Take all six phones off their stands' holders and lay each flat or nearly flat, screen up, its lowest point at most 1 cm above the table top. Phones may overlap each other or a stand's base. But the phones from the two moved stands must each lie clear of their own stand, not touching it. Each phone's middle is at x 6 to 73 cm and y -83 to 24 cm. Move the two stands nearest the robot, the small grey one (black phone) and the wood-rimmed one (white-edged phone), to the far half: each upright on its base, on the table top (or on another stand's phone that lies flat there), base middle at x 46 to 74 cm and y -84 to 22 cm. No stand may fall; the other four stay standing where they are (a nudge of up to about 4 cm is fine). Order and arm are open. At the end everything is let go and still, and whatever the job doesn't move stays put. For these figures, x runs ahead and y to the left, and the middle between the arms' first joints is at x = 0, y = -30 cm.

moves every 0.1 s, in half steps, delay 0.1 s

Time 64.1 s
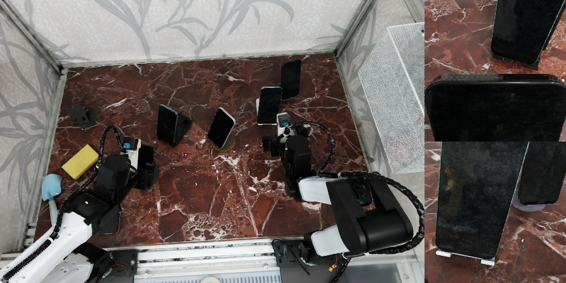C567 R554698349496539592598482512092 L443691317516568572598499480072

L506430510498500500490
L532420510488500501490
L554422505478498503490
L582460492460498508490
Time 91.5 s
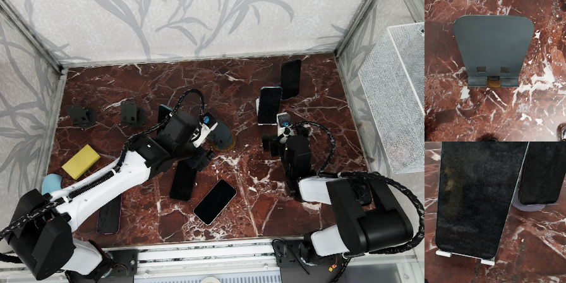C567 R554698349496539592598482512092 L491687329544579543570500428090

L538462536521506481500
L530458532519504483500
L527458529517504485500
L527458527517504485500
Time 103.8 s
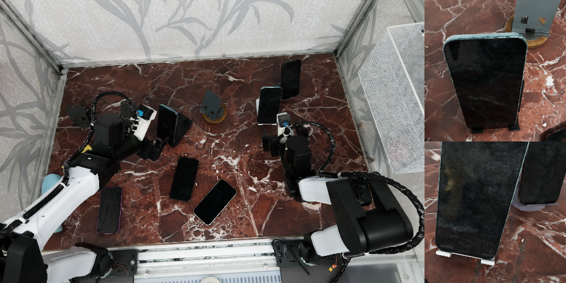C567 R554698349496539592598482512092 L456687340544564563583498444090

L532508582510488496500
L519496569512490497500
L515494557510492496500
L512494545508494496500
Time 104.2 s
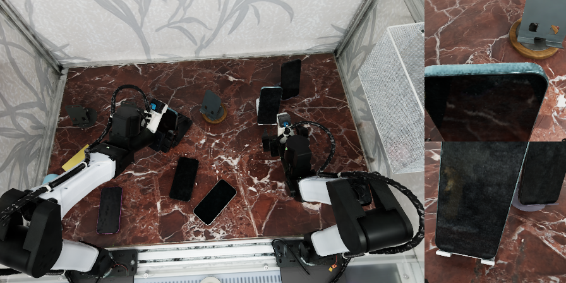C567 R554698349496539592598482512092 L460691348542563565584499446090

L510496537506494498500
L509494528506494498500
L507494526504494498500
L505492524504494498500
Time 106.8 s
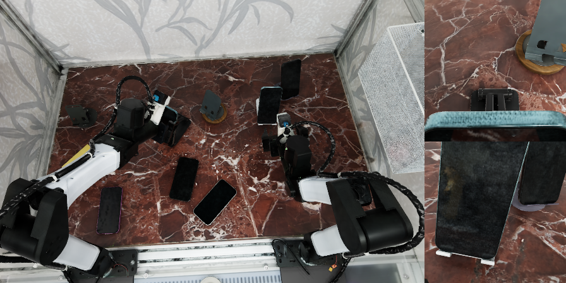C567 R554698349496539592598482512092 L461687353540564566586499449071

L469428446477472513490
L452460426463466518490
L437506407451462522490
L427536396443460523490
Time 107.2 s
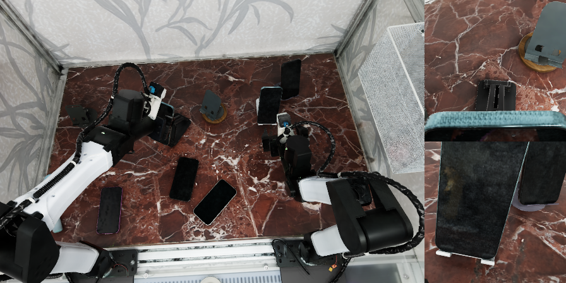C567 R554698349496539592598482512092 L458677346527574562592499461071

L425560388437462523490
L425570388435464521490
L431576394435464519490
L435588399433466517490
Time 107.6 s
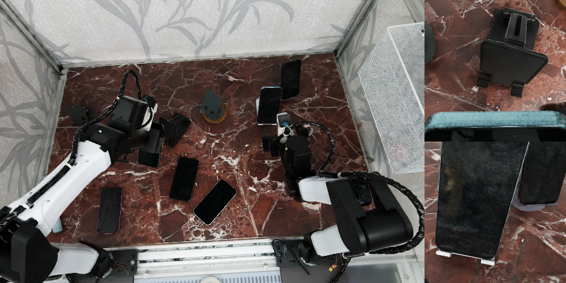C567 R554698349496539592598482512092 L449686332511591539597499477071

L439602403431466515490
L439608403427466512490
L448598409431468509490
L458590412434472505490
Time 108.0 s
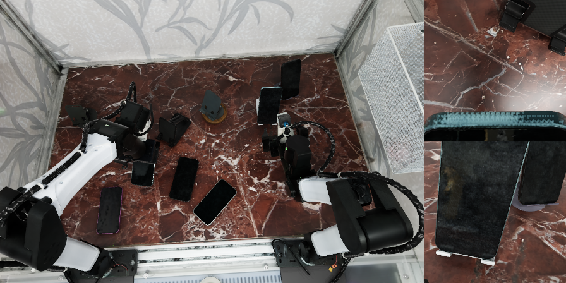C567 R554698349496539592598482512092 L441701322501599511600500493071

L470574422444476503490
L477560433450480502490
L485544445460484500490
L488534453468488500490
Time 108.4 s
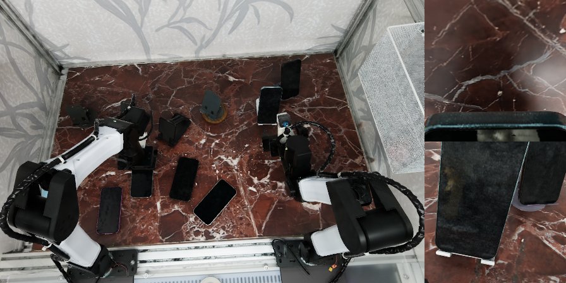C567 R554698349496539592598482512092 L438712317500600492600500502071

L490522457476492501490
L492516460478494501490
L492512462482496501490
L490510461482496501490
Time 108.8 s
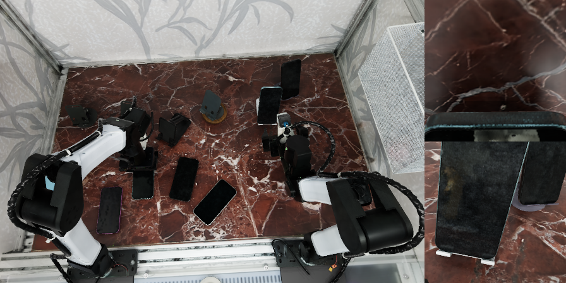C567 R554698349496539592598482512092 L439715317501599488600500504071

L490506461482496501490
L488506459482496501490
L488506459482496503490
L488506459482496503490
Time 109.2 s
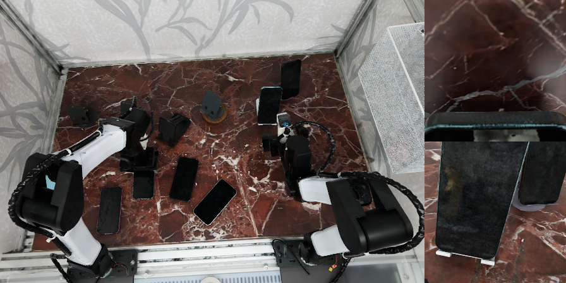C567 R554698349496539592598482512092 L439715317502599489600499505071

L488506461482496503490
L490506463484498503490
L491506472488498503490
L495504480492500502490
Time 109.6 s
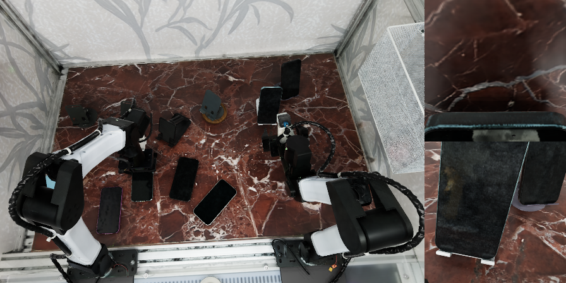C567 R554698349496539592598482512092 L437715314501599483600500506071

L497502488
L500502494
hold
hold
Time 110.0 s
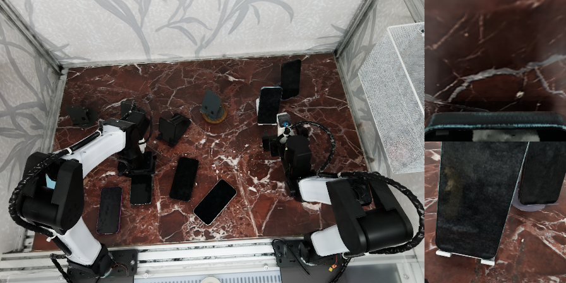C567 R554698349496539592598482512092 L437716312500598481600501506071

hold
hold
L500500502500500500521
L500500502500500500521
L500500502500500500519
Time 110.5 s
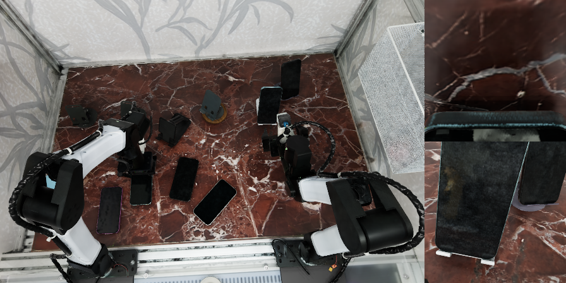C567 R554698349496539592598482512092 L437716312501598480600501506090

hold
L500500504
L500500504
L502488508
L502474510
L501450512506500500500
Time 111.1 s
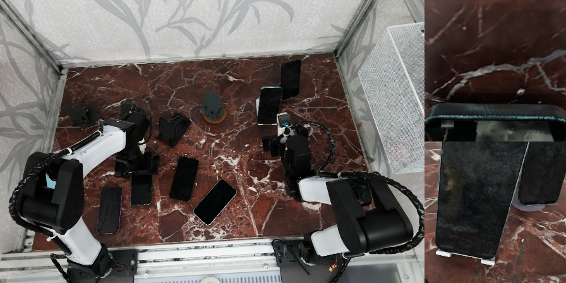C567 R554698349496539592598482512092 L437715311500598479600501506090

L503430516512500501500
L501408514518500501500
L501388514526500501500
L499392514528500501500
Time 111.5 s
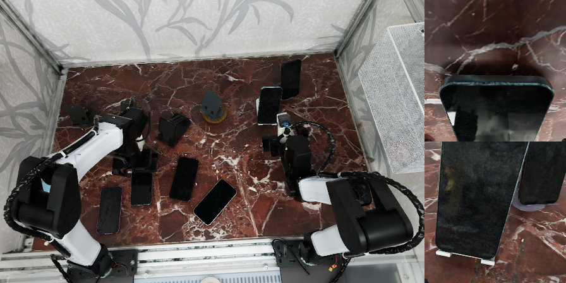C567 R554698349496539592598482512092 L437706313501599483600500507090

L498404510526500503500
L498430508520500503500
L498446508516500503500
L500462510514500503500
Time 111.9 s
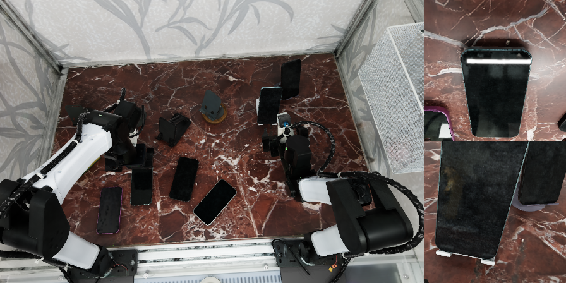C567 R554698349496539592598482512092 L437696312501600491600500507090

L501468514512502503500
L503472516514502501500
L503474518514502501500
L503476516514502501500
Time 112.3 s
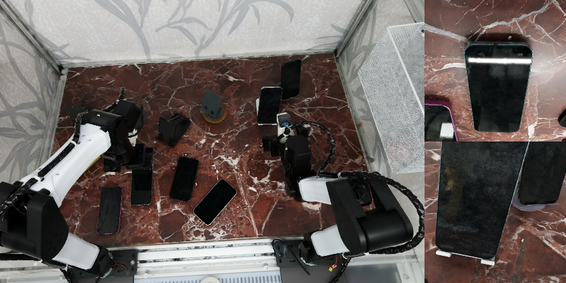C567 R554698349496539592598482512092 L437695312500600490600501507090

L503476516514502501500
L503476516512500501500
L501484514510500500500
L500494508
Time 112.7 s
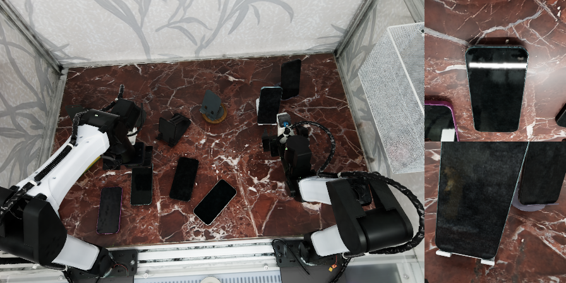C567 R554698349496539592598482512092 L437692314500600496600501506090

hold
hold
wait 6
R500484496500504504500
R500470490498506508500
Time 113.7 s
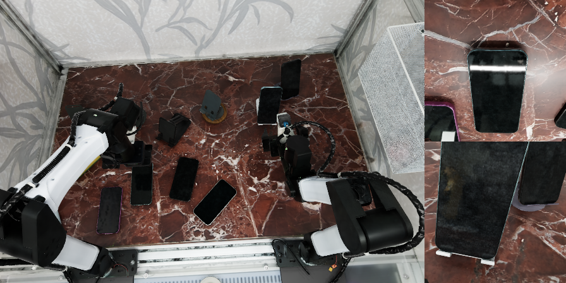C567 R554698349496540592598482512092 L437692314499600496600501507090

R493448480497510518500
R483432471497514524500
R469448484489512525500
R464470502483510523500
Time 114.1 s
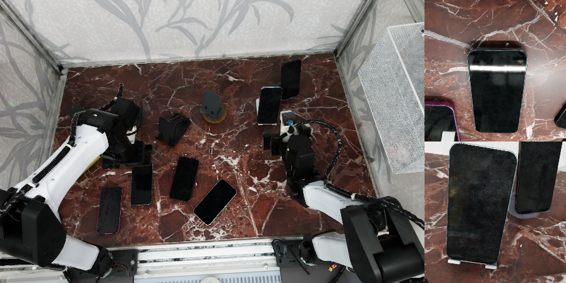C567 R551686347495536593599491509092 L437692314499600496600501507090

R477502515477510517500
R489522513478508509500
R498530506482506503500
R500524500486504501500
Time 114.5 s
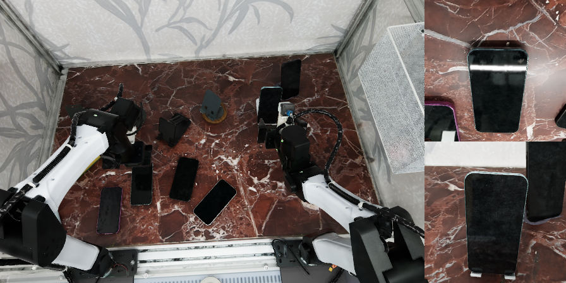C567 R548686349495543590600499506092 L437692314499600496600501507090

R500510500492502502500
hold
R500498504
R498496504
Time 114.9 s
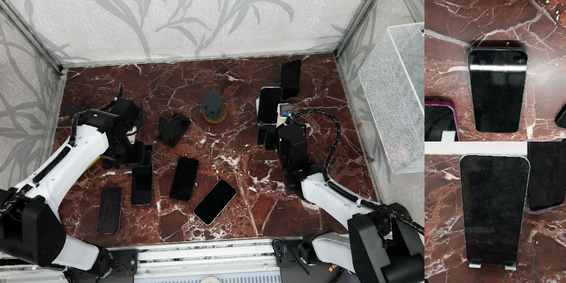C567 R548687349496545589600499505092 L437692314499600496600501507090

R500496504
hold
hold
hold
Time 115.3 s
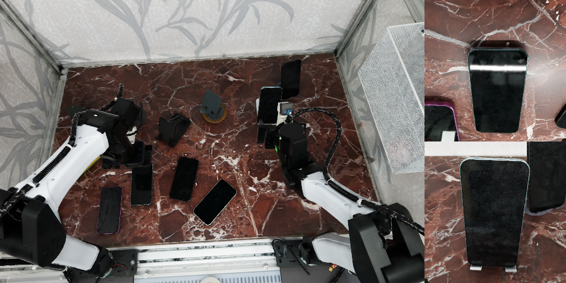C567 R548687349496546589600500505092 L437692314499600496600501507090

hold
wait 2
R497498514502502500500
R495498528
R493496564504506500500
